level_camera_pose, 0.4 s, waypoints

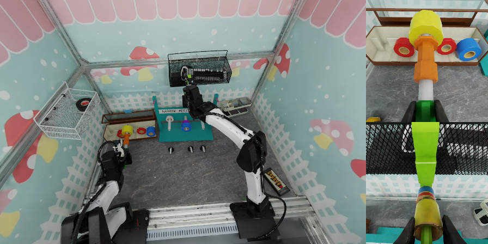R 35 535 635, -6 37 93, 100 -2 7, 32. L -341 732 397, -11 45 88, 99 -1 13, 21. Camera 852, -1 77 64, 100 1 0
R509634409494537593600498507032 L415683349489545588599499513021

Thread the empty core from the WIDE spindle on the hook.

R508633409494537593600498507022 L427678342502549587599490503000
